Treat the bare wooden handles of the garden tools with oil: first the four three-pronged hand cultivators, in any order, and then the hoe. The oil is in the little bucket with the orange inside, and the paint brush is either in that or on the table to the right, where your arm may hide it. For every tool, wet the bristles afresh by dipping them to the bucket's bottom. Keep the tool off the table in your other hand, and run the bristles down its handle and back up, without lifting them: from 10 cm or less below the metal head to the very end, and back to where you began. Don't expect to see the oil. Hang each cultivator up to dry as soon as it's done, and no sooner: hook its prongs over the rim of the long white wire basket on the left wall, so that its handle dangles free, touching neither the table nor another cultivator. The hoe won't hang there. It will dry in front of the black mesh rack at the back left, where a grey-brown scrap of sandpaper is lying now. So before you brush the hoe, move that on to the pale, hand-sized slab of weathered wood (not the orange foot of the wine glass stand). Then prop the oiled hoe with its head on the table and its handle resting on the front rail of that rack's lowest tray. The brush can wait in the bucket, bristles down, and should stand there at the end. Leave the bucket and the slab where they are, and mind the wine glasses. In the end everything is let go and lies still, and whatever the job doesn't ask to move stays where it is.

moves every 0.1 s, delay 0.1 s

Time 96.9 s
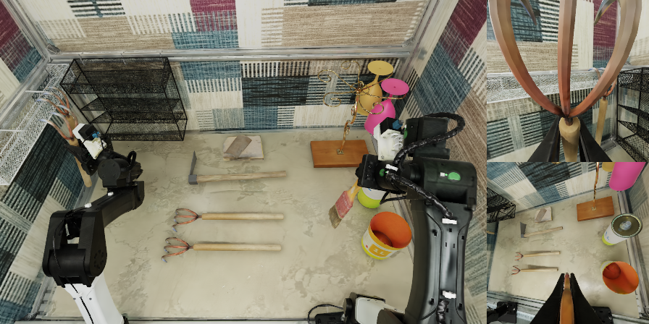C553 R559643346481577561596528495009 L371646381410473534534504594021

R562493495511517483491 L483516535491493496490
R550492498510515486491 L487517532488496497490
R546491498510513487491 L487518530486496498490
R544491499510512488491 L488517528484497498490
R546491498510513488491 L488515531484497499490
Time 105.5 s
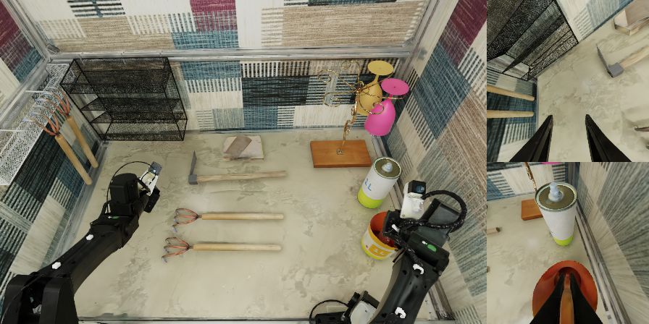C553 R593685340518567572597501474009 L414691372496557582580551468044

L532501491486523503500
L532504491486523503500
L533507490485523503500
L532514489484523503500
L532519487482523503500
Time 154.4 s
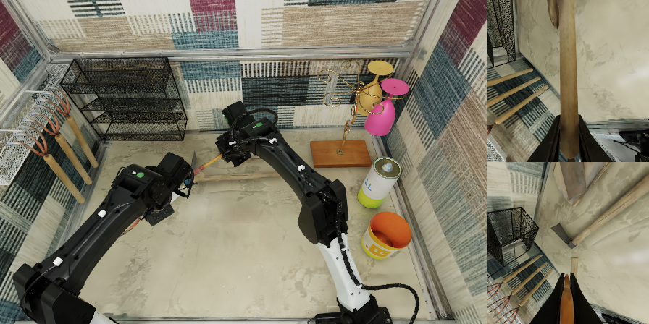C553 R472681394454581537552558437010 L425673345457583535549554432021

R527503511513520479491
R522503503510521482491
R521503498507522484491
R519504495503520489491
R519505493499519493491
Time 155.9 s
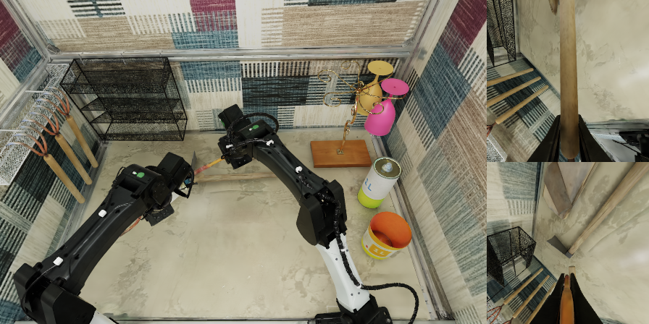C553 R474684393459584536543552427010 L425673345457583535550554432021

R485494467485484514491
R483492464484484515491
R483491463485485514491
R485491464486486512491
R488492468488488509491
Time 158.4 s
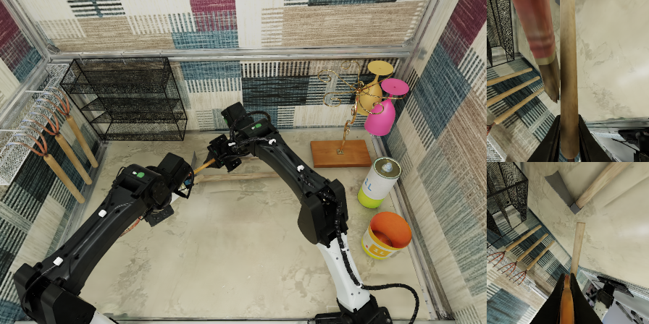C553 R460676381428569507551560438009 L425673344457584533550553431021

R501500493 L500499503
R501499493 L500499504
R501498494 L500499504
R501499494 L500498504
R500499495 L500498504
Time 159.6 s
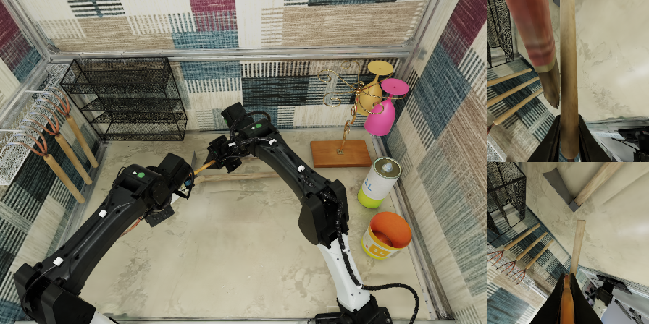C553 R460676379428569506551559438010 L425673344457584533549553431021

L500499503
L500499503
R498500502500500501491 L499499503
R496499505500501502491 L499499503
R493494514503505504491 L499499502
R489490523505509506491
R496486534510513505491 L491497499498500503490
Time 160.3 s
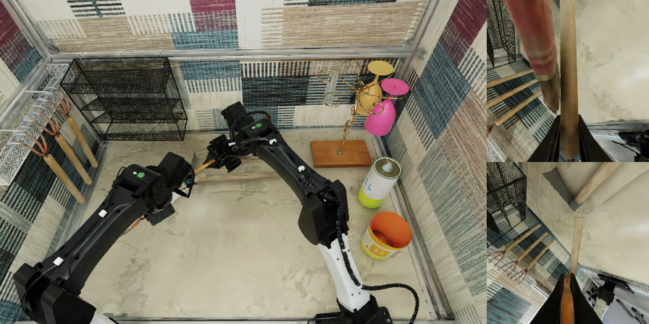C553 R459675379427568507549559436010 L426673346458583536550555433021

R505481544516517504491 L484495496494501505490
R522478548520518500491 L472491493489503508490
R537474551522520497491 L462486491485506512490
R548473552524520495491 L454483487482507515490
R556477551523520492491 L448482483480507517490
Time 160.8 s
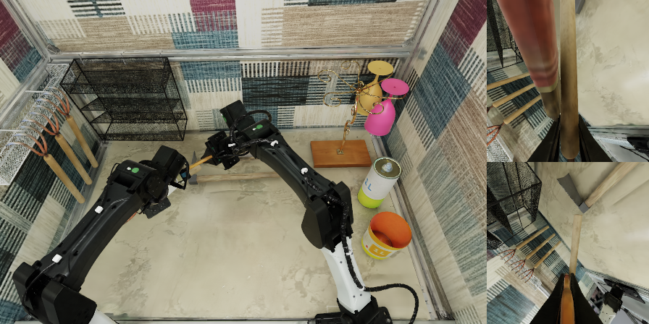C553 R460668382427565520544568441010 L420669350455581538546557432021

R562483552522520490491 L447482481479507518490
R560478557523521491491 L452487478475509517490
R545472557523519497491 L475500475473511510490
R534468554522518501491 L491508473473511505490
R537465554523518501491 L491510474471511505490
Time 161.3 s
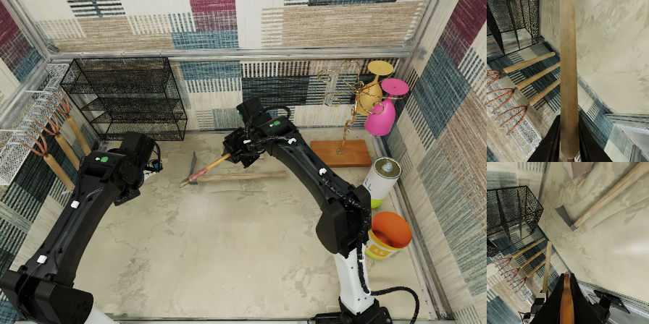C553 R476669383439574528552564444010 L402659354439570537534565433021

R545462556525520500491 L483507474469510507490
R542462556524519501491 L485508474471508505490
R534463554522519503491 L492511473474507502490
R537461555524519502491 L491510473473509503490
R533465552522518502491 L494512474473508501490
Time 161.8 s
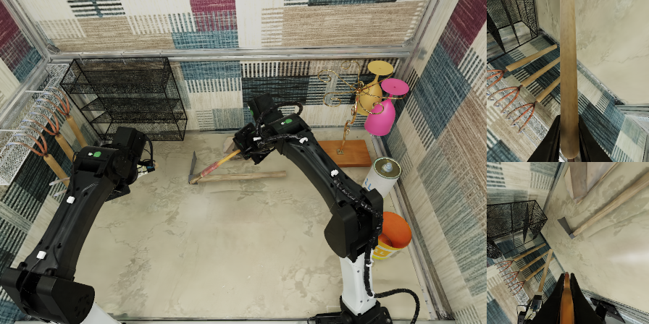C553 R483666385443575535554566447010 L396657355434567533527563427021

R544461552525519501491 L487507475471508504490
R539461551523518502491 L493509476473507502490
R546457550525519501491 L490508477471508504490
R537458550524518502491 L495512475472508502490
R544458549525518500491 L490510476470508504490
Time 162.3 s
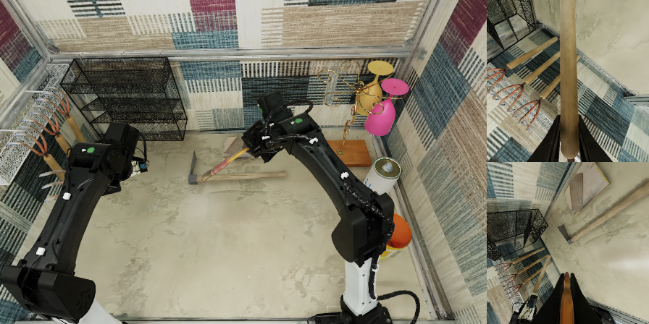C553 R492664386449575542557566451010 L389654356428563529519559422021

R550457541525516498491 L487508477469508505490
R558457533524515496491 L483505479467508507490
R549459534523515498491 L489509478470507504490
R549459530522514497491 L488509479469508505490
R550463526521513495491 L488510481467508505490
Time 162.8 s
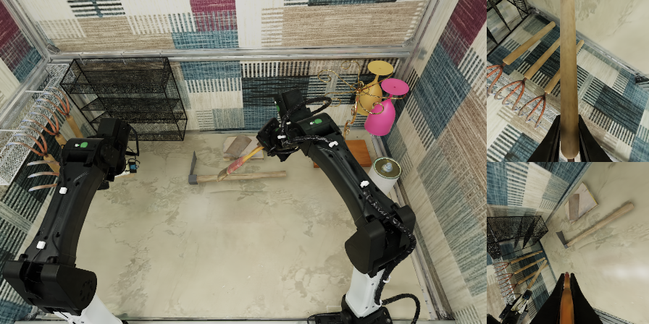C553 R502657383453574548562566459010 L382650356421556524511552415021

R557466521520512493491 L484509484466507506490
R561464518520512492491 L483509487466507507490
R550465523520512494491 L490512485469506504490
R549467522519512494491 L490512486469506504490
R550470521519511492491 L489511488469506504490
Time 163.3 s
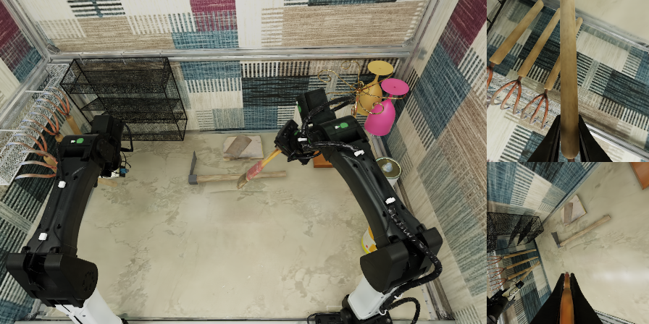C553 R514653376458575550570562465009 L375649357414549518504541409021

R557471517518511491491 L485511490468506505490
R549471522518512493491 L489513489470505503490
R549469520519512492491 L490513490470505503490
R551471518519511491491 L491513492470506503490
R557471515518511490491 L488514493469505504490
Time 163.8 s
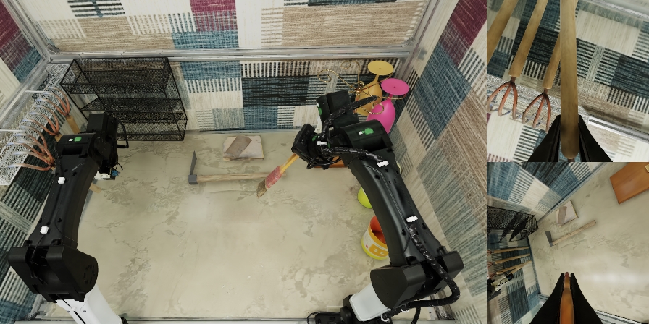C553 R526649368464577552578555472009 L368647360409539512499529404021

R550472520518512492491 L492515491471505501490
R549471519518511491491 L495519490471505500490
R550471517518510490491 L499523491471505498490
R557470514518510489491 L499524491472505497490
R549470518518510491491 L500524490474504496490
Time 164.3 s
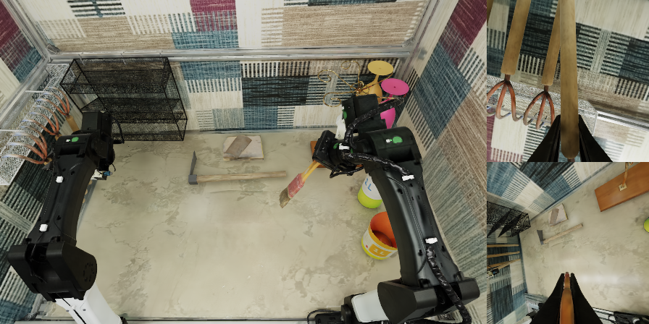C553 R538646361470579553584548476009 L364645361406532510497523403021

R548469515519509490491 L502525489475504495490
R550469514519509489491 L504526489475504494490
R557468511520509488491 L505526489476505493490
R548469516519510490491 L505527489476505493490
R549473515518510488491 L505526488476504493490
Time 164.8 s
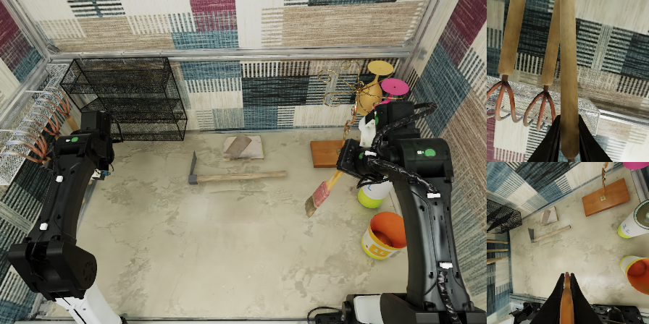C553 R550643353477579556590540481009 L363645361405530509497521402021

R552478514518510486491 L505523488479504493490
R561480512518512484491 L505519489482503493490
R552481515517512486491 L504515489485503494490
R552483514516512485491 L503511490488502496490
R556486514516512484491 L502508491491501497490
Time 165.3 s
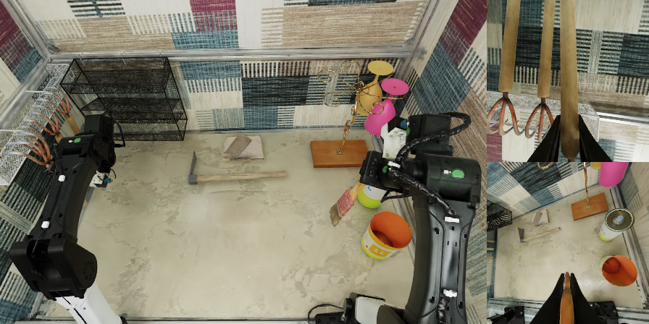C553 R561641345485578561595529486009 L364650360407535508494507400021

R566488510516514482491 L502504492493500498490
R557484514516513484491 L501501493495500499490
R554482515516511483491 L500498496
R554482516516510483491 L500497499
R558484515515512483491 L500497500
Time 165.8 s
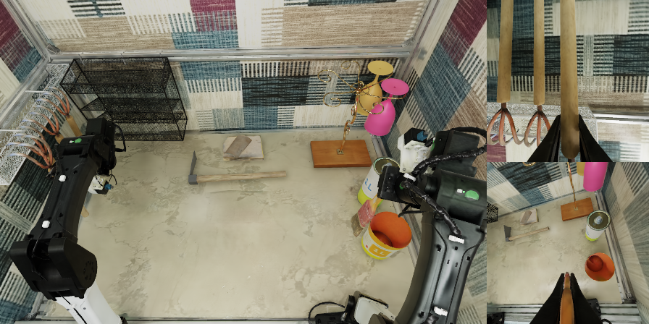C553 R571644339494578563597520485009 L364651358407537506494500400021

R556482516516512483491 L500496501
R552480518516511484491 L500496501
R547478520515511485491 L500497501
R546478520515511486491
R545478520514512487491
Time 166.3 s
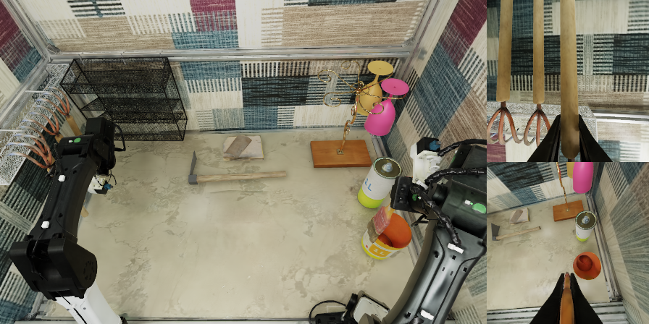C553 R578645336500576565598512486009 L364651358407537506494500400021

R547479518514513487491
R546478518514513487491
R547479517513513487491
R547479517513513487491
R545479518513513488491
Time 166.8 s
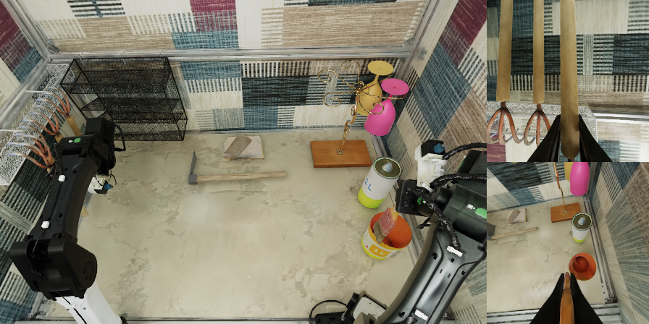C553 R581646335503575567599509486009 L364651358407537506494500400021

R542479518512513488491
R541479519512513489491
R540478519512513489491
R540479519512513490491
R540479519512514490491
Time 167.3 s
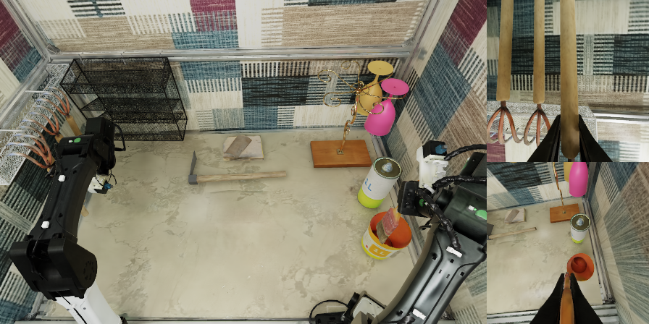C553 R582645334504574567599507485009 L364650358407537506494501400021

R537480518511512490491
R531481518510510491491
R525482516509507492491
R519483515508504492491
R514484512508502493491
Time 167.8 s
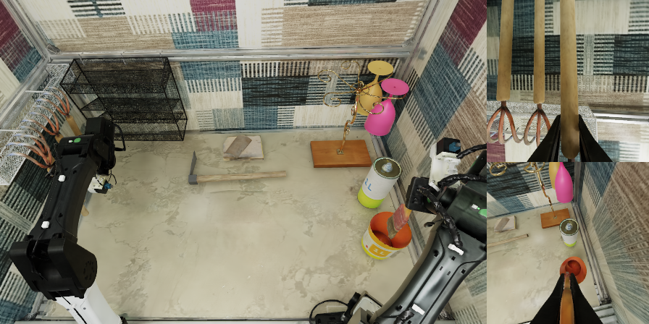C553 R589644336514572568597505476009 L364650358407537506494501400021

R510485510507500494491
R506488508506500495491
R503491506504499496491
R501493504503499497491
R500496502
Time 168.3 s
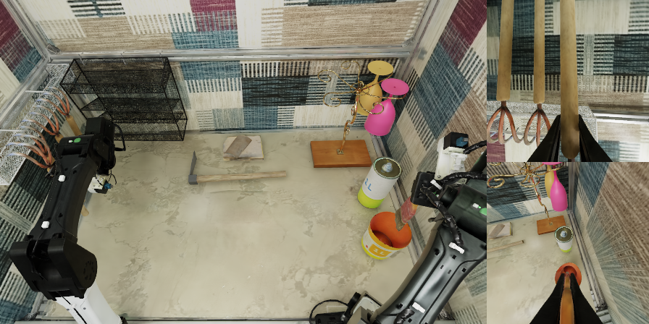C553 R592641339519567572597501474009 L364650358407537506494501400021

R499497500
R498499500
R498499499
R498499499
R498499499
R498499499
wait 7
R501504501 L494500498500499500490
R503507503 L488500496501498499490
R505516506500500499491 L474501493501496497490
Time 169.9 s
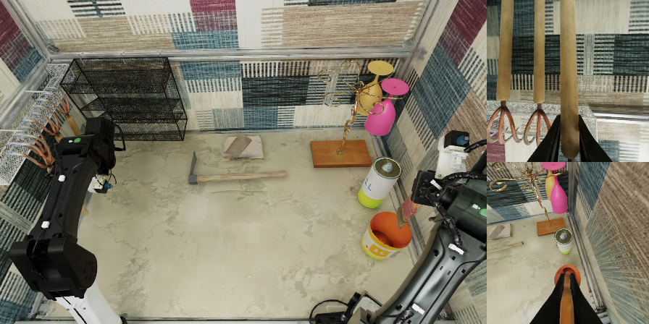C553 R592640339519566573597500475009 L364650358407537506494502400021

R506526509 L463501489501494495490
R506535509 L466507490500495495490
R507536509 L476513495500497494490
R507536508 L491519502500500495490
R507536507502501498491 L499523505500502495490
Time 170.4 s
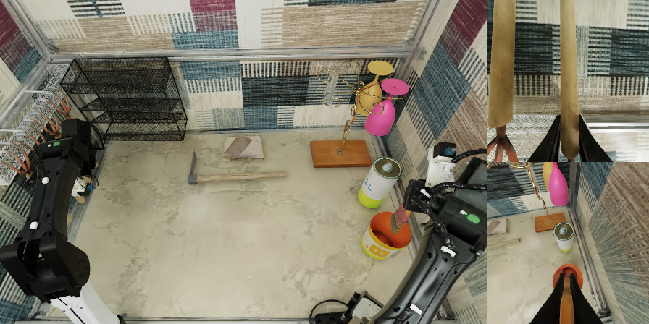C553 R592654340518568571597500476009 L351652354407537496505502400021

R506536506502501498491 L502523507500502495490
R506536506502501498491 L502518506501502495490
R506536506503501498491 L502510506502502496490
R506537506503501498491 L502508505502502496490
R506537505 L502507504502502496536
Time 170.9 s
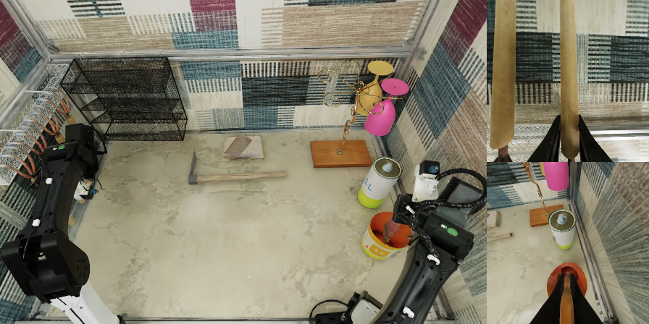C553 R592670340518568571597500476009 L351657354408538495505500400021

R505537504502501499491 L502506504502502496536
R504532504 L502507504501502496528
R504528503501501499491 L502507503500502496500
R504522503 L506507502500502496500
R504520503 L510507502500503496500
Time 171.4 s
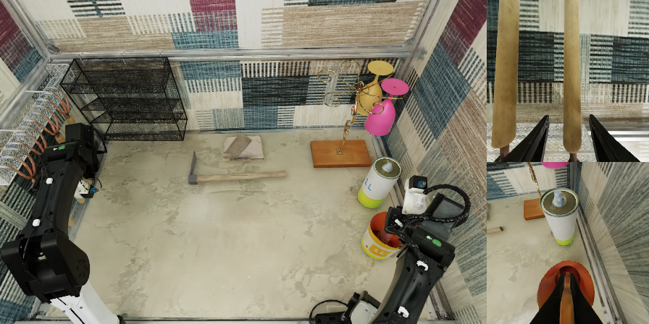C553 R592683340518568571597500476009 L351657355408538496505502400055

R503520502 L524508503500504496500
R502520501500501500491 L537508504500505497500
R501515500 L536506503500504497500
R501511500 L535510502500503494491
R501509500 L533515502500501491491
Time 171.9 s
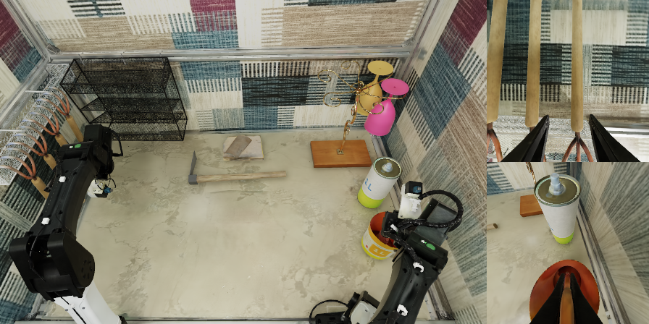C553 R593687340518568571597499476009 L361659358408540502498502400054

R500511499499501501491 L534518504501501489494
R500510499 L538526509501502485500
R500510499 L539532510501502482500
R500510498 L538534511501501480500
R500510498499502502491 L538534512501500479500
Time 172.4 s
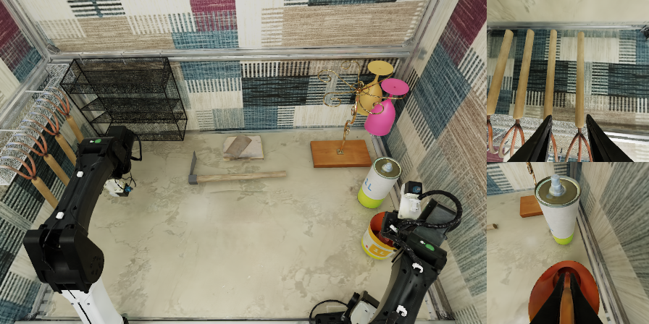C553 R593687341518567572597499476009 L375666361415553507495506400047

R500510498499502502491 L539534513501500479500
R499510497498501503491 L541534513501500478500
R499508497497501503491 L542532513501501478500
R498507496496501503491 L543530514501501478500
R498505496496501503491 L544528515501501479500
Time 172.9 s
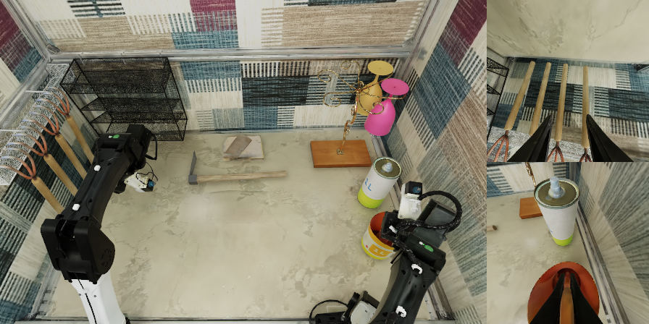C553 R593687341519566572597499476009 L388675366428568511495511401047

R498505496496501503491 L533522510500500484500
R498503496496501503491 L534522510499500484500
R498501496497501503491 L536522511499500482500
R498498497497501503491 L543523515500501480500
R498498496497500503491 L535520510499501484500
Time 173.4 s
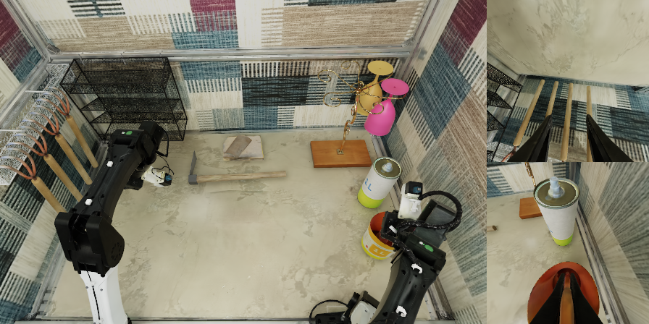C553 R593687341519566572597499476009 L402682373443581515497516401047

R499496497497500503491 L536521509498501484500
R499495497497500502491 L538521512499500483500
R498493498 L543523516500501480500
R498493498 L535520510499501484500
R500492499 L536521510498501483500
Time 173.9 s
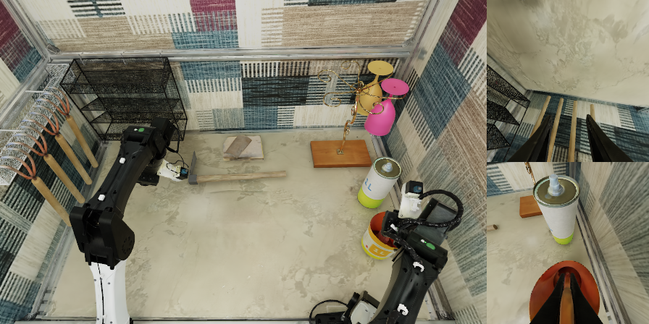C553 R593687341518568571597500475009 L412687377456588517497518402047

R501492500 L538522514499501482500
R501491500 L544525519500501480500
R501491500 L536522512499501484500
R501491500 L537522513499501483500
R501491500 L538522516500501481500
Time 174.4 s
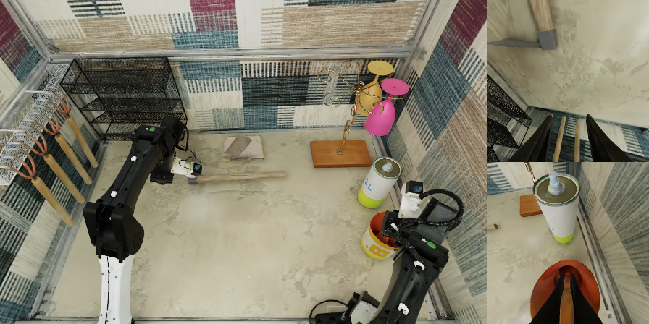C553 R593687340517569570597501475009 L424694383473595517499518402047

R501491501 L543524521501501479500
R501492501 L536522515500501483500
R501495501 L538523514500502483500
R501497500 L538520514500502482500
L538519517501502482500
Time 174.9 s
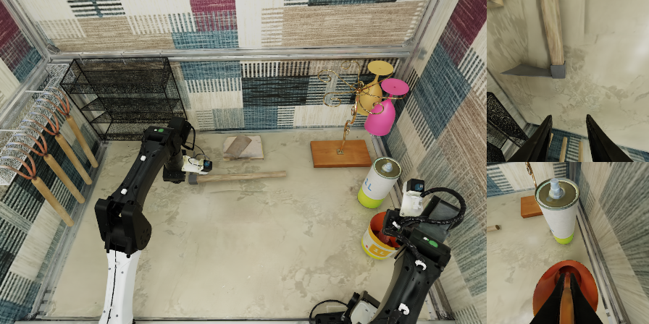C553 R593685340517569570597501475009 L434701388489598519502519402047

L536518516500502483500
L530515510499502486500
L527512508499501487500
L524510505499501488500
L522508506499501489500
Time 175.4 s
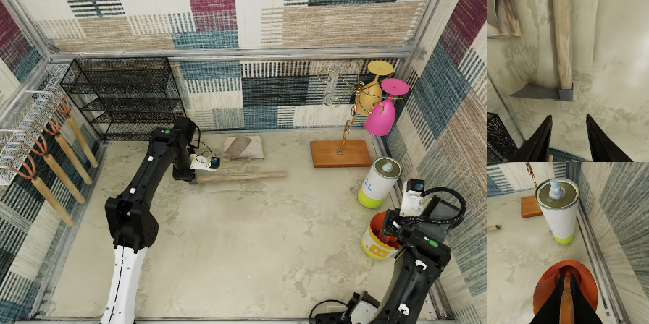C553 R593685340517569570597501475009 L441706393500598520504520402047

L521509505499502490500
L521510504499502491500
L520511500498502491500
L520510502498502491500
L518511501497502492500
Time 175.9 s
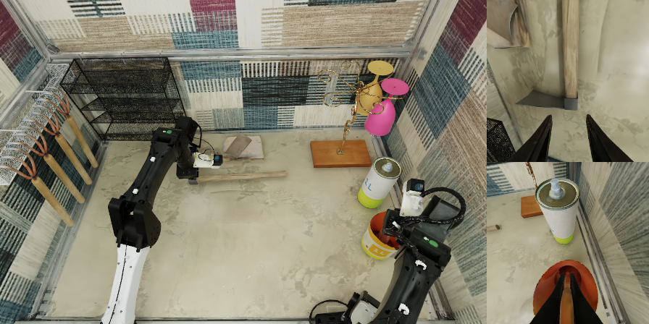C553 R593685340517569570597501476009 L445707395506597522504522402047

L516510500497501493500
L514508496497501494500
L512506494496501494500
L512505494497501494500
L512499497499501494500
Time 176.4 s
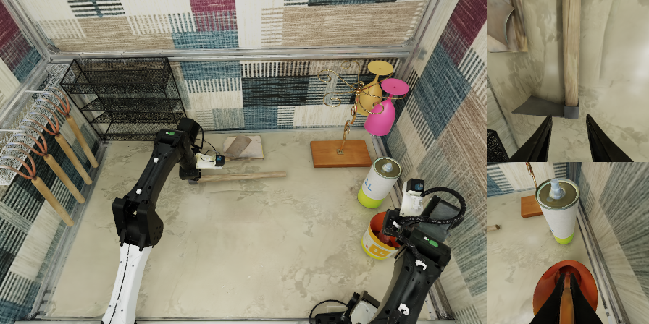C553 R593685340517569570597500476009 L446710396507598521505521402047

L511499497499502494500
L510494499500501495500
L507493499500501496500
L504493500
L501497499
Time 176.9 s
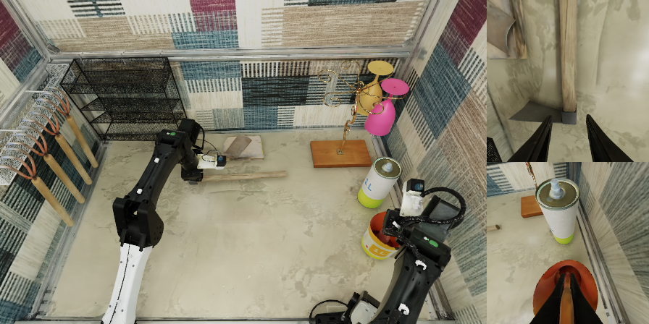C553 R593685340517569570597500476009 L449709396513597520505520402047

L499502498
L498504498
L498504499
L499505500
L499509499
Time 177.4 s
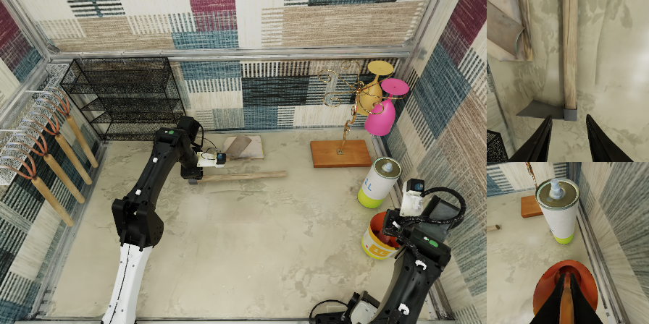C553 R593685340517569570597500476009 L449707396513597521505520402047

L499509499
L499508499
L499506500
L499504500
L499502500
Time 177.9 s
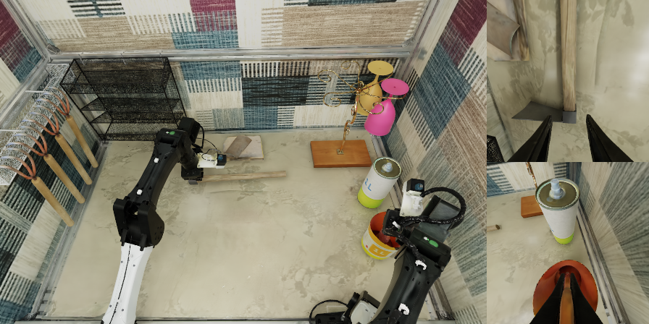C553 R593685340517569570597500476009 L449710395513597519505518402047

L499497501
L499495501
L499495501
R499499500 L500499502
R499497499 L500503503
R498491498499500501491 L500513505
R497485496498500502491 L501521508
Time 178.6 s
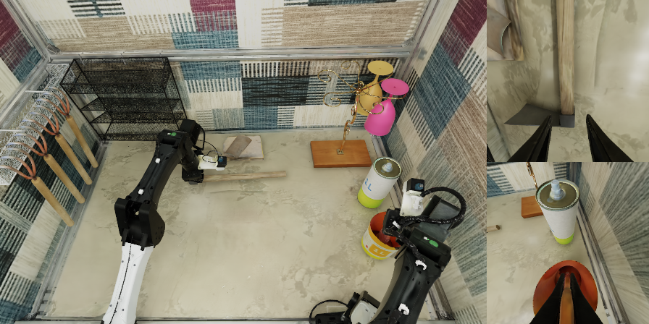C553 R593684341518569571597500476009 L449714395512598516505516401047

R496478495497500503491 L503523511504500500500
R495478494496500504491 L503521515506500500500
R494478493495500504491 L503516515506500500500
R493478492494500504491 L504507514506500499500
R493476491494500504491 L503503511505500500500
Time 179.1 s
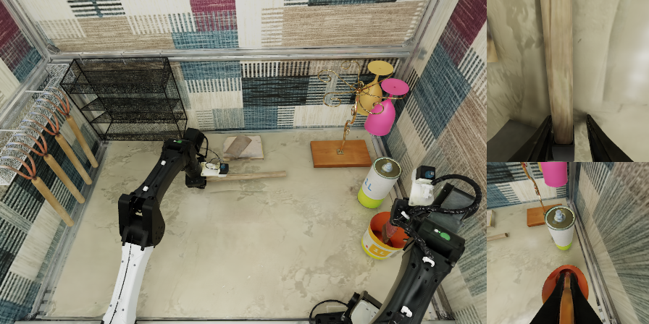C553 R593669341519566572597499476009 L449723397512598518505517402047

R494476491494500504491 L502504506
R494477491494500505491 L501504503
R494478491493500505491 L501505501
R493478492493500505491 L501505501
R493477492494500505491 L501505501
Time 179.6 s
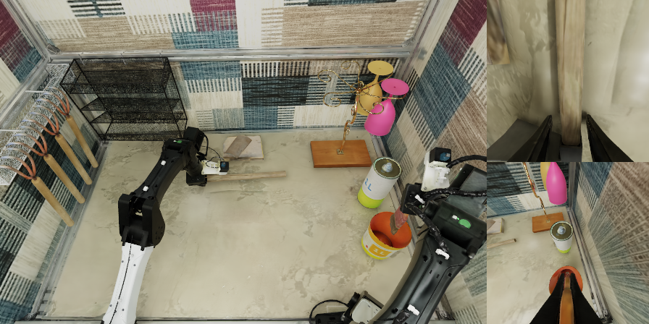C553 R593652341519566572597499475009 L450723398512597520505519402047

R489475494496498506491 L501504500500500500460
R485474497497495508491 L500504500499500500460
R475480501498490512491 L500504499499500500474
R465486503499486516491 L500503499499500500478
R456494503499482520491 L499503499499500500478
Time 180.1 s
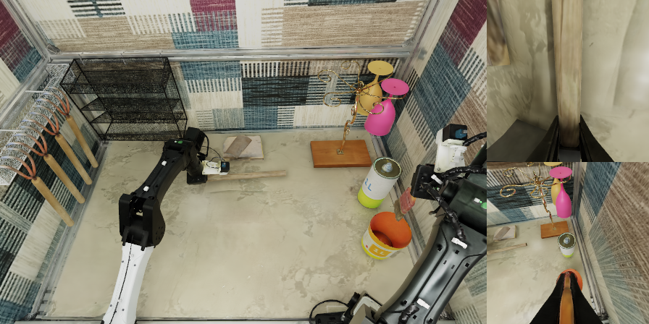C553 R590637343511564576598504482009 L450723399512597521505520402023

R451495503499480523491 L500503499499500500478
R448493504500478524491 L499496496
R446491504500478524491 L498489493
R449491503500479523491 L497475487
R452492502500481522491 L497462481499500499490
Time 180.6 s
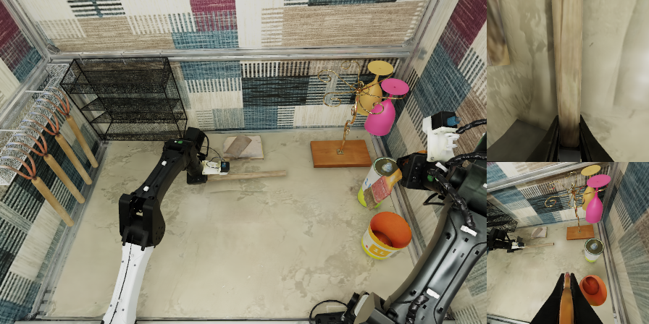C553 R576631346483559579597524504009 L450723399512597521505520402023

R460494501499484520491 L496455478
R460494501499484520491 L498443475499498494490
R460491502499484520491 L502433476500497490490
R464492501498486519491 L504429481503496488490
R463490502499485519491 L509422483505495482490
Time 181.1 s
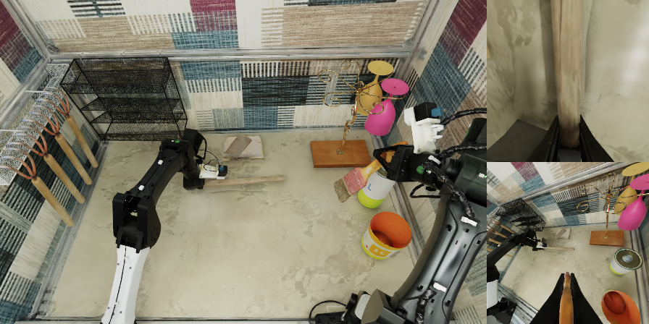C553 R562626349455549575588540527009 L449718389513599511507510401023

R462488503499484520491 L510420481505493478490
R467490503499486518491 L509428485505493479490
R467489504499486518491 L509428485504492477490
R465487504499485519491 L510428483504492476490
R469491504498486517491 L510435483504494478490
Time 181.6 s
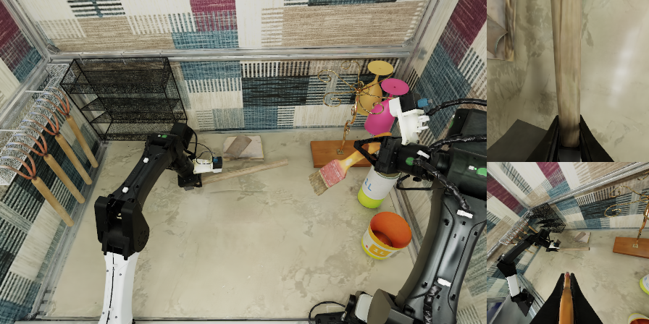C553 R551620351438537569576550541009 L450705383528596509517505402023

R469492505498486518491 L511430480504494477490
R469491506498485519491 L513425480505493474490
R472493505498486516491 L512430483505494476490
R472488502499487515491 L513427482505493475490
R471486501500486515491 L514425481505493474490
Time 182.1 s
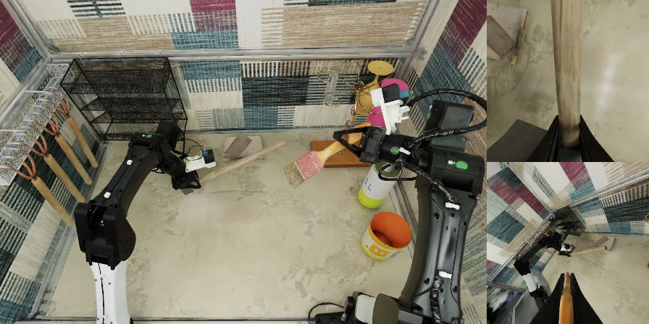C553 R540616354422523558558561554009 L452693375545589507527494404023

R475490500499488513491 L513432481505495476490
R477490499499489512491 L514428480506494474490
R478488499500489512491 L514425479506494473490
R480491498500491510491 L513431482507495475490
R480491499500491510491 L514427482508495474490
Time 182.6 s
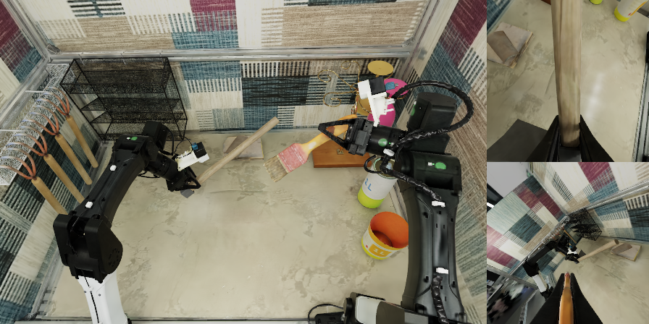C553 R531612356411508546539566564009 L454680367562578508537480409023

R481490500500491509491 L515424480508494472490
R484492499499492508491 L513430482508495474490
R484492500499493508491 L513426480508495473490
R483494502499493508491 L513422479509495471490
R485497503498494507491 L512429481509496474490
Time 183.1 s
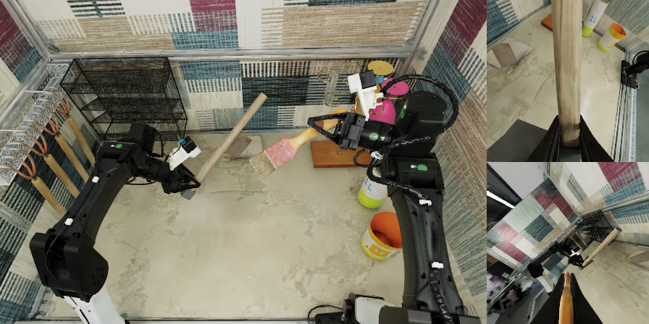C553 R525608356407499537527566570009 L456669361573567512542469415023

R485496505498494508491 L512425479509496473490
R484497508497494509491 L513422478510496472490
R486500509496495508491 L511429480510497474490
R484499510496494509491 L511424477511497473490
R483496509497494510491 L511420477511497472490
